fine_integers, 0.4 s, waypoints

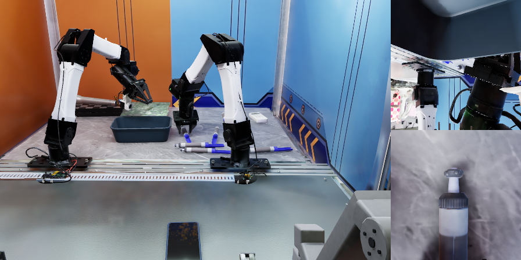R 321 -106 19, 37 7 -93, 20 -98 1, 41. L 289 45 161, -32 -71 -63, 91 -40 -1, 24. Camera -976 -165 491, 94 1 -34, 1 -100 0
32058,-10581,1860,-30377,-3036,-5930,4105,28888,4466,16102,20766,13587,-9981,2366

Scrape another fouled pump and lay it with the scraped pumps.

32046,-10619,1722,-30385,-3039,-5885,0,28917,4455,16096,20766,13580,-9973,0
